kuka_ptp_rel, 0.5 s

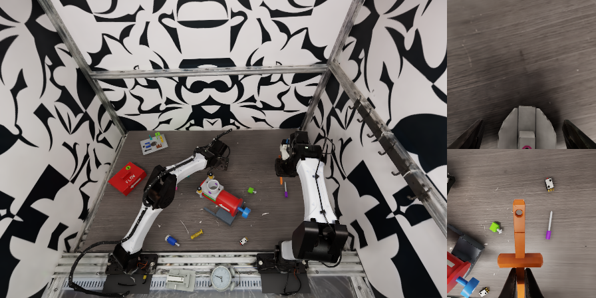R joints -7 81 83 -73 -7 -4, 301 -316 216, 33 9 -94, -1 -100 -9, 7. L joints -39 144 120 -37 -12 -21, 486 -40 18, 49 -12 -86, -23 -97 0, 81. Camera -133 -87 921, 62 1 -78, 0 -100 -2

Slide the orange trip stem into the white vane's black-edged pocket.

R: GRIP(0.0)
L: PTP_REL {A1 0.10, A2 0.09, A3 0.12, A4 -0.15, A5 0.33, A6 -0.27}
L: GRIP(19.9)
